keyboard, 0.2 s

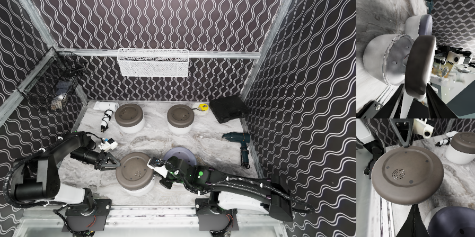R -80 732 263, -75 60 28, 34 0 94, 0. L -266 729 296, 90 39 -17, 39 -92 -5, 40. Camera 885, 2 78 62, 100 -3 0

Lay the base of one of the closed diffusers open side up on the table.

L> x15
